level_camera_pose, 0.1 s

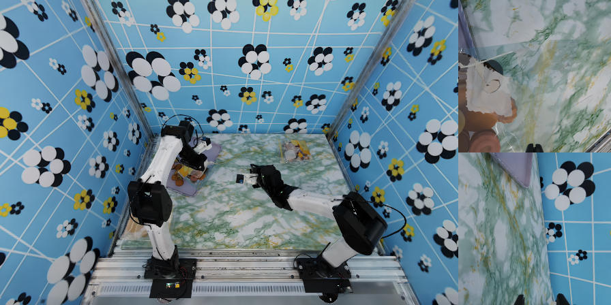R 107 734 505, -35 38 85, 10 -89 44, 24. L -124 691 474, 37 93 3, 80 -30 -53, 2. Camera 886, 0 77 63, 100 1 0
R527683376465538585510411544024 L469673368537593503580470447002

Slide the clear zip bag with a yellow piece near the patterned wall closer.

R533688386473554580534428561023 L456672376532594511583478448000
